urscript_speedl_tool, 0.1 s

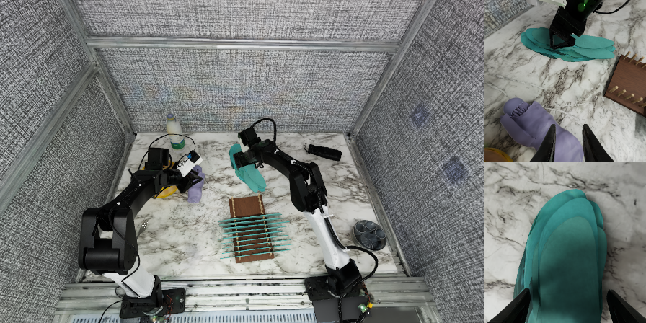R 35 867 684, -23 85 47, 91 2 41, 80. L -156 760 509, 62 63 47, 61 -1 -80, 26. Camera 896, 2 79 61, 100 -3 0

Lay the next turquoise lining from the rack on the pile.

speedl(in_tool([0.140, -0.010, -0.185, 0.05, 0.36, 0.02]), a=5) # right
rq_move(33) # right
speedl(in_tool([0.013, 0.107, 0.030, -0.18, -0.19, 0.21]), a=5) # left
rq_move(185) # left
